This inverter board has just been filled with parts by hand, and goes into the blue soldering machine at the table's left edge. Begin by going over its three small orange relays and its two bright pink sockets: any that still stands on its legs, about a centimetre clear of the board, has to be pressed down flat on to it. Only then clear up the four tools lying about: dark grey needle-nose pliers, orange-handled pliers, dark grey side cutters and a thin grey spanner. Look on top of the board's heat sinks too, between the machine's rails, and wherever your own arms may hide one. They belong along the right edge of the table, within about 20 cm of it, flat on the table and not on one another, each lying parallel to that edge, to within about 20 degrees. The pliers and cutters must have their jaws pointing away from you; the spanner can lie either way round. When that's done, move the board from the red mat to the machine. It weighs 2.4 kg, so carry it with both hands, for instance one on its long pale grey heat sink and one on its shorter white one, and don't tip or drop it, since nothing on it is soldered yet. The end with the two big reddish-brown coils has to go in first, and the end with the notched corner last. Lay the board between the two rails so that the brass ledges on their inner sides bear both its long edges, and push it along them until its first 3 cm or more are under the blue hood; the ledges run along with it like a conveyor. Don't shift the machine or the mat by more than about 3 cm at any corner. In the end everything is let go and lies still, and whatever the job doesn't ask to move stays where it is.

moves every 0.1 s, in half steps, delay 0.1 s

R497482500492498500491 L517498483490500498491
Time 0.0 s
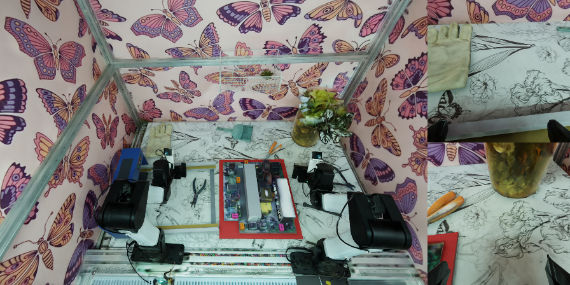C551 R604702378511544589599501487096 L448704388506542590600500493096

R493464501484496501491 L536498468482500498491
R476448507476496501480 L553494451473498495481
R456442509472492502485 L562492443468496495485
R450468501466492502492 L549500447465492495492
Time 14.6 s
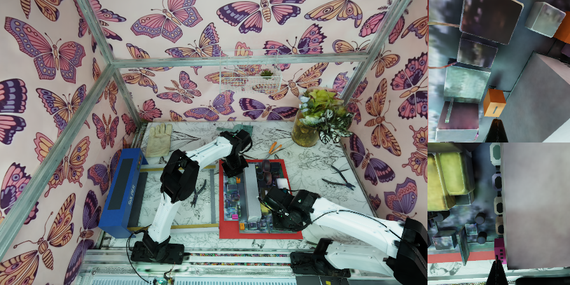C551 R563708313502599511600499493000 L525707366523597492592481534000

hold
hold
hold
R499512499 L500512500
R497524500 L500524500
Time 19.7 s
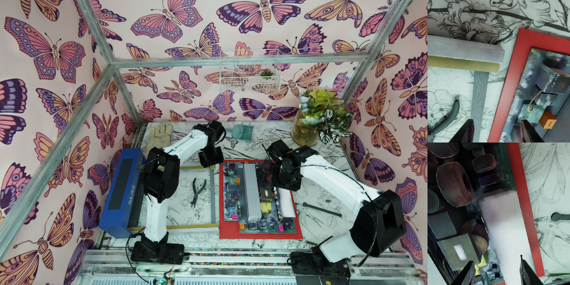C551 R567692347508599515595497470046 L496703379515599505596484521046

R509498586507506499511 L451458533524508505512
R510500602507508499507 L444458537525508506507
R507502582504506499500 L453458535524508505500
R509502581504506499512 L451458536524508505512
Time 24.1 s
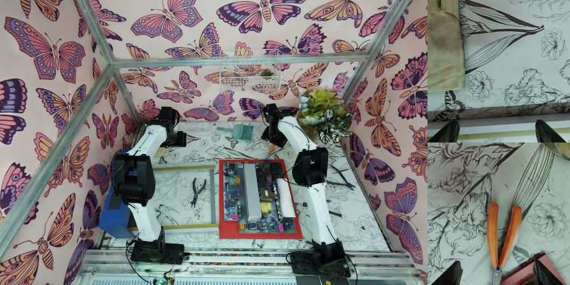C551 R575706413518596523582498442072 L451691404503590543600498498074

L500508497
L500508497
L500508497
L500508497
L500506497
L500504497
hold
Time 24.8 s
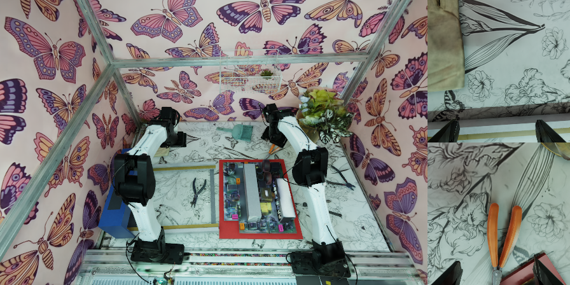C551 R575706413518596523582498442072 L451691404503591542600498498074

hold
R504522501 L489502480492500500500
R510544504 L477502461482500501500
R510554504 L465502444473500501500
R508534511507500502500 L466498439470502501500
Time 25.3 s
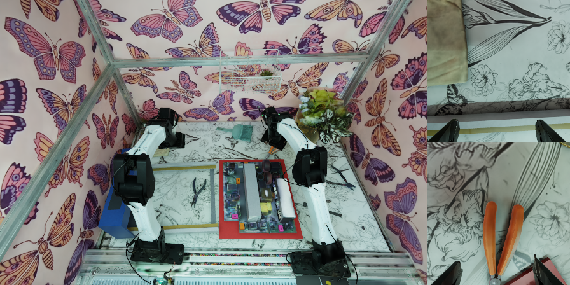C551 R575712412519596520582496442072 L449692401502593537600498500074

R507516521511500503500 L473496440473504501500
R505504520511498503500 L482498445475506500500
R503490520511498503500 L491500456480506500500
R503488514507498502500 L493496465484506498500
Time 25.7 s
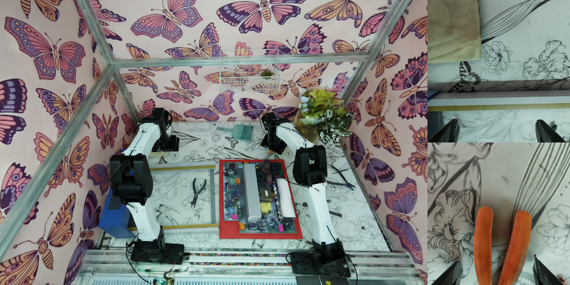C551 R576720413519596520581496441072 L443692394500597526600500501074

R503488511507498502500 L495498469487506498500
R504490507 L495496472487504498500
R504492504 L495496474489504497500
R506492503 L496496476490504498500
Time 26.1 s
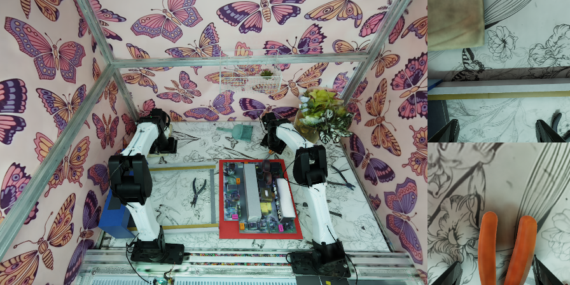C551 R576720414518596522581498441072 L441692390499598519600501500074

R506496503 L496498476490504498500
R506496503 L498498477490504498500
R506496503 L500498483493504498500
R506496503 L503496489494504497500
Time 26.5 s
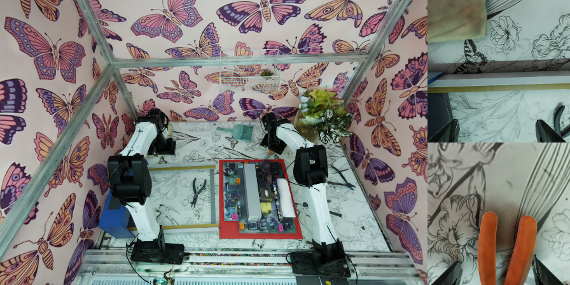C551 R576720414518596523581499441072 L440692388499599515600501500074

R506496503 L504498493
R506496503 L504498496
R506496503 L506500494
R506496503 L504500496
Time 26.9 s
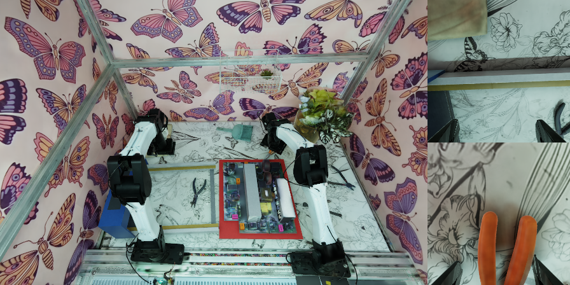C551 R576720414518596523581499442072 L439692387500599514600500500074

R504496504 L503498497
R504496501
R500496500
R494496497
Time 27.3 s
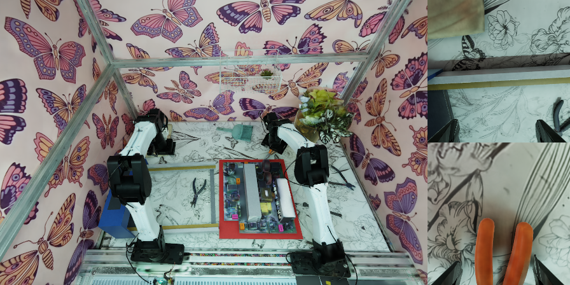C551 R577720415518595524581499441072 L440691387501599513600499498074

R492496497
R493496498
R496496499
R497496497
R497496500
R497496500
R497496500
R499496501
R499496501
R499496501
R499496501
R499496501
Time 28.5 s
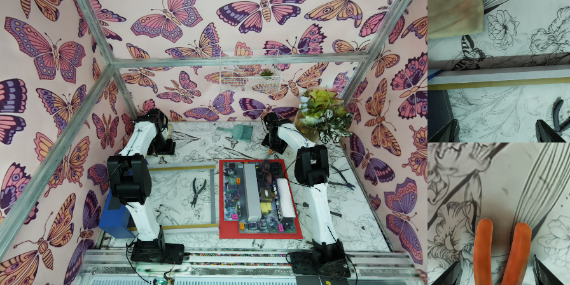C551 R578720415518595524581499442072 L440691387501599513600499498074

hold
R499498501
hold
R499498501500500500460
R499498501500500500460
R499498501500500500460
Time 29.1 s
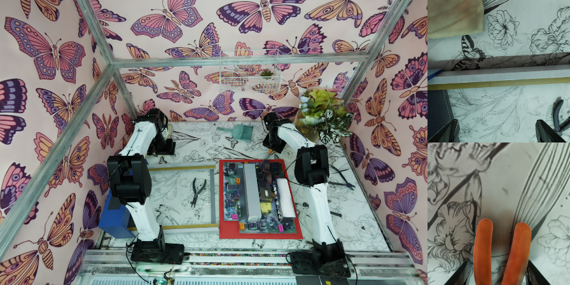C551 R578720415518595524581499442049 L440691387501599513600499498074

R497502500499500501460
R499502501500500500460
R499502501500500500460
R500504500
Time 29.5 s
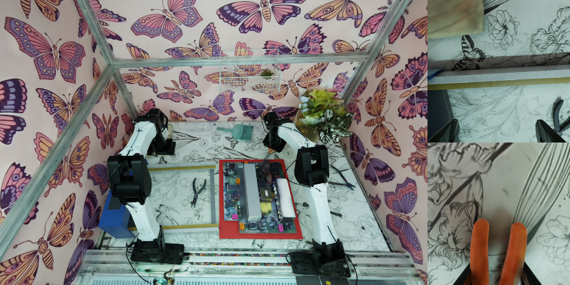C551 R578719415518595524581499442043 L440691387501599513600499498074

R500504500
R500504500
R500504500
R500504500
R500504500
R500504500
R500504500
R500504500
R501504499
R501506499
R500506497
R500506497
R500506497
R501506496
R500506497
R500506497
R501506496
R500506497
R503506497
R501506496
R503506497
R501504499
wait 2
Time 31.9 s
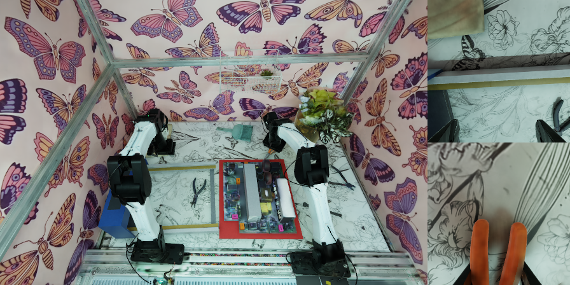C551 R577719415518595524581499442043 L440691387501599513600499498074

R500472500
R500444500
R499408501511508506490
R497388503521516510490
R497374494524528516490
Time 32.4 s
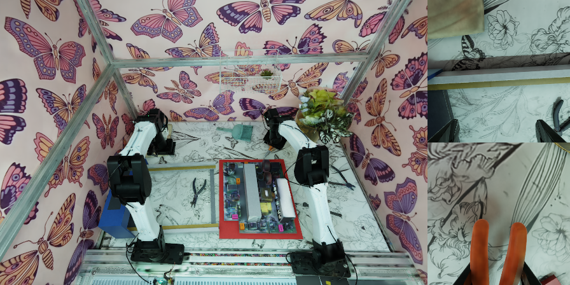C551 R577714415518595525581500441043 L440691387501599513600499498074

R496344496531538520490
R499324493534544526490
R499356499528534520490
R503358489527536522490
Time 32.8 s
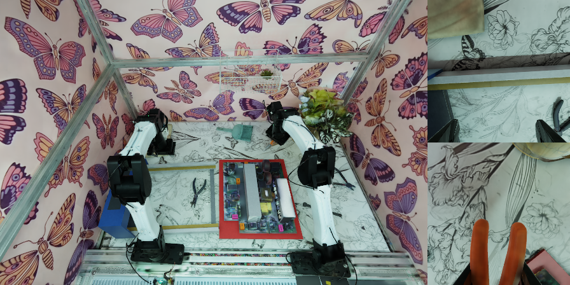C551 R577699414516594530570511429043 L440691387501599513600499498074

R523376458522540523490
R541380430521546527490
R551396414521546524490
R559414429525544523490
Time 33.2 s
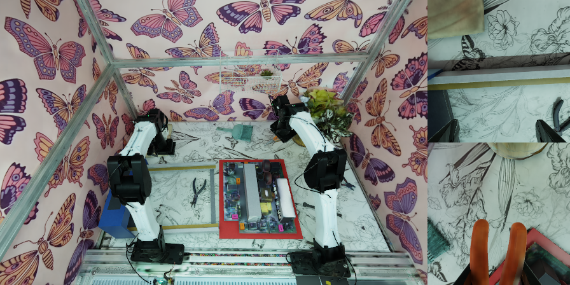C551 R580686406515594532555519419043 L440691387501599513600499498074

R555442441527542522490
R549466447522538520490
R546474450524538519490
R547468448525536517490
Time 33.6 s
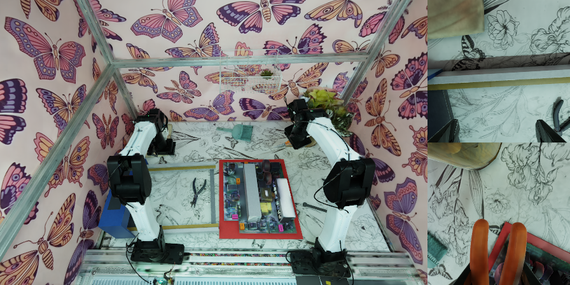C551 R589682392515593532536525410043 L440691387501599513600499498074

R550464448524538516490
R552462447524538516490
R552466447522538514490
R533472465518526510490
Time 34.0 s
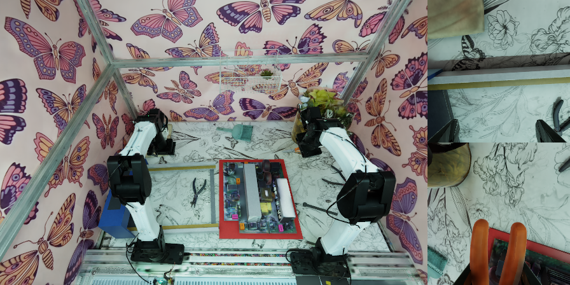C551 R598682381516593533517530406043 L440691387501599513600499498074

R534474464515526510490
R537476458515528510490
R548482440513534510490
R553478431511538509490
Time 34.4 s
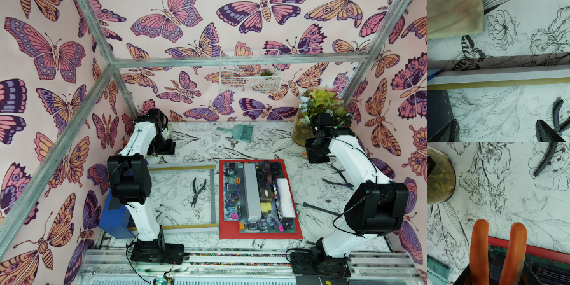C551 R604682373517593532502532405043 L440691387501599513600499498074

R552478433511538509490
R551484429507538507490
R552490424504538507490
R551490423503538506490
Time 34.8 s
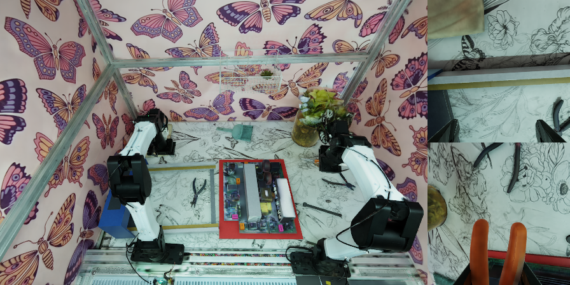C551 R613681362521593530483534407043 L440691387501599513600499498074

R546490424501536504490
R546492424500536503490
R548494420497536503490
R548494423496534501490
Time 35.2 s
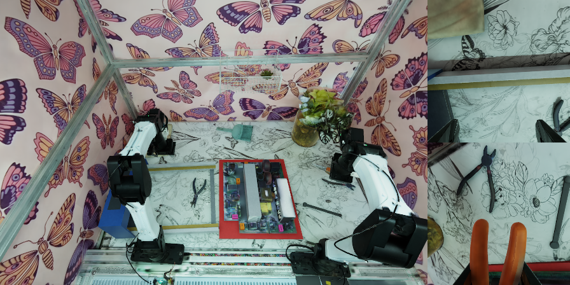C551 R621681350524594524465532412043 L440691387501599513600499498074

R548494420494536500490
R546496419493536498490
R545496423492534497490
R546496419489536497490
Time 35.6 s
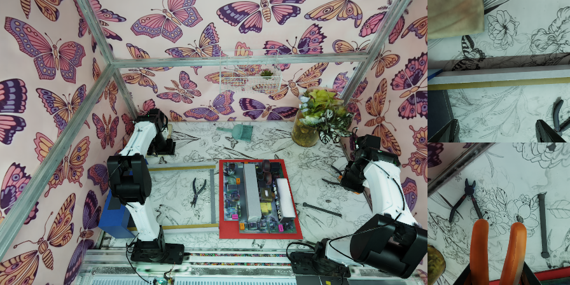C551 R629682340526595516449528419043 L440691387501599513600499498074

R549496416487536496490
R545496420487534496490
R545500417487534496490
R544504416486534497490
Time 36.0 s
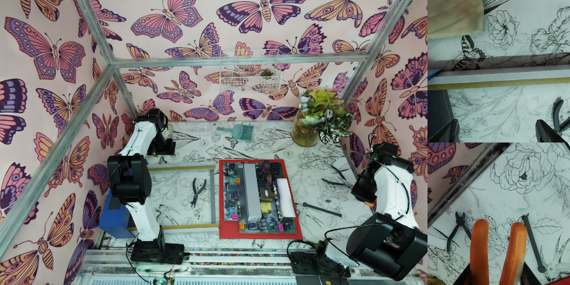C551 R636683329527596506435523428043 L440691387501599513600499498074

R541506421486532497490
R536520426484532498490
R534536431484534501490
R531542440484532501490
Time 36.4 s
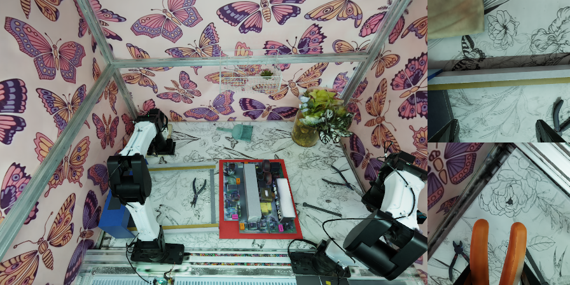C551 R643685318527596495423518439043 L440691387501599513600499498074

R528556454486534503490
R525566468487536501490
R522564473489534503490
R517570480489536503490
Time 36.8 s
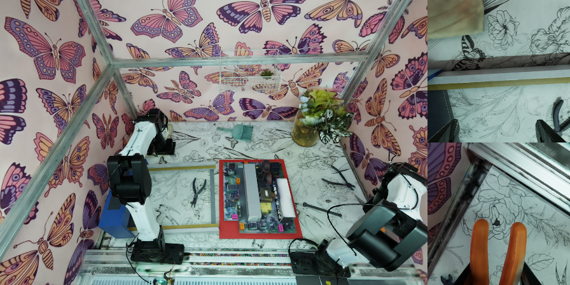C551 R645696312519597483413509451043 L440691387501599513600499498074

R516568485489538503490
R511560489487534501490
R510554487489528500490
R507544487490522498490
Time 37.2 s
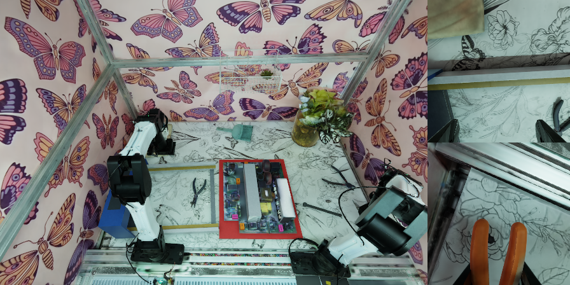C551 R646707311510596475406501465043 L440691387501599513600499498074

R506538486492516500490
R506532486492512500490
R503526486493510498490
R503520486494506497490
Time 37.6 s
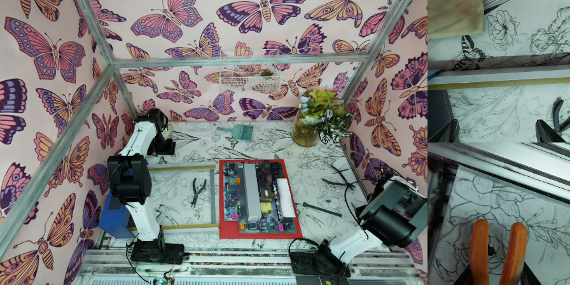C551 R647714311507596472404499471043 L440691387501599513600499498074

R502518484494506497490
R503512486496504499490
R502512484496504499490
R502514484496504499490
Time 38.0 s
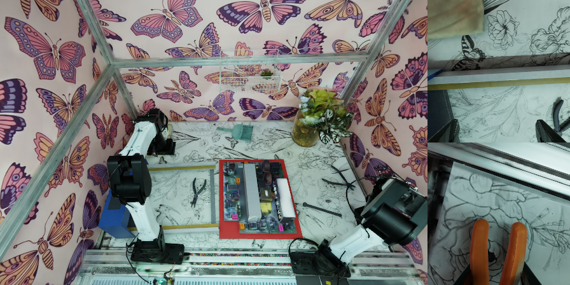C551 R647717311507596472404499472043 L440691387501599513600499498074

R500516483494502500490
R500512483494502500490
R500506483494502500490
R499502484494502500490
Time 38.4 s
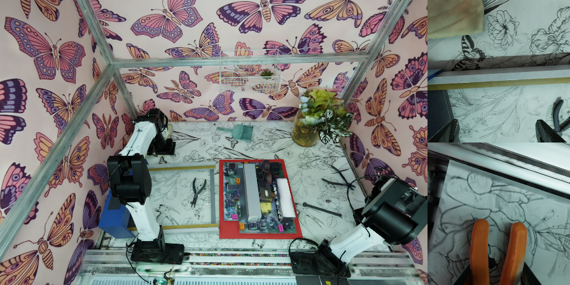C551 R647719311508596472404500473043 L440691387501599513600499498074

R499500484494502500490
R499500484494502500490
R497500483493502501490
R497500486494502500490
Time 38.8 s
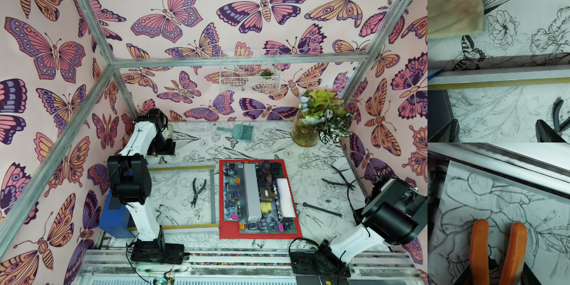C551 R647719310508596472404500473043 L440691387501599513600499498074

R497498489
R497498491
R497498494
R497498497
